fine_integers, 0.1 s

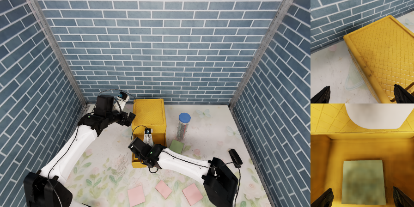R 315 50 126, 63 10 -77, 9 -99 -6, 86. L 435 162 279, 70 -36 -62, -46 -89 -1, 93. Camera -65 0 888, 68 1 -73, 2 -100 0
31521,5001,12563,-28756,-991,-10325,8648,43509,16230,27905,25836,-6317,12549,9278

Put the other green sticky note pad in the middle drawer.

31526,3456,12031,-29461,-1119,-10422,8696,43508,16229,27909,25824,-6317,12570,9320
